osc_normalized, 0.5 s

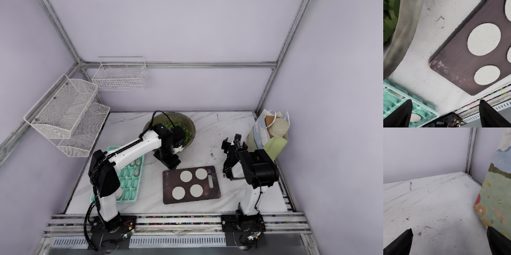R 412 -328 83, 92 -33 -19, -33 -94 2, 93. L 240 57 133, -6 4 -100, -67 -75 1, 79. Camera -131 -60 876, 64 -1 -77, -1 -100 0

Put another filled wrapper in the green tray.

[0.000, 0.000, 0.000, 0.000, 0.000, 0.000, -1.00, -0.270, -0.139, -0.218, -0.007, -0.002, -0.003, -0.71]
